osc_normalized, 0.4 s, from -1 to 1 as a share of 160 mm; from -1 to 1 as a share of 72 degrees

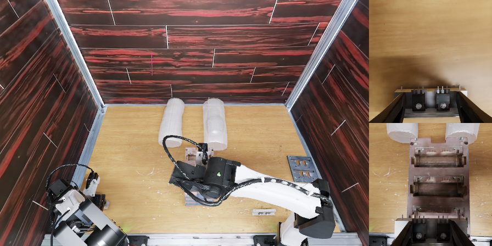R 173 10 238, 51 6 -86, 1 -100 -7, 44. L 157 437 24, 32 -2 -95, -4 -100 1, 61. Camera -111 57 890, 63 0 -78, 0 -100 -1

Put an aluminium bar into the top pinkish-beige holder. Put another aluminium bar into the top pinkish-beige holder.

[-0.010, -0.025, -0.057, -0.014, 0.004, 0.001, 1.00, 0.000, 0.000, 0.000, 0.000, 0.000, 0.000, -0.39]
